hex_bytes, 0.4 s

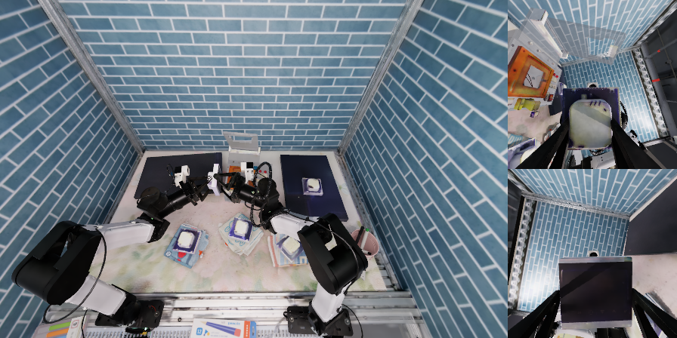R -117 557 404, -92 -7 39, 1 98 22, 93. L -153 560 406, 84 -12 54, 0 -98 -22, 51. Camera 800, 1 77 64, 100 -1 0

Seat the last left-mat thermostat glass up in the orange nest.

8057FF7FD7FA7E07FF6DC7FE7FE7FB8007F67FFE4A
